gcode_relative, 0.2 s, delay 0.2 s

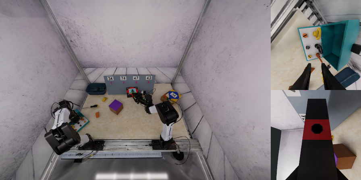R 410 -44 185, 60 80 -2, -10 5 -99, 30. L 184 463 118, 11 18 -98, 67 72 20, 25. Camera -142 -67 893, 66 0 -75, 0 -100 0

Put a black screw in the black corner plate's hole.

T1 G91 G1 X0.0 Y0.0 Z0.0 A0.0 B0.0 C0.0 S0.0
T2 G91 G1 X-4.2 Y-5.7 Z-12.1 A-1.2 B1.1 C-0.3 S23.6
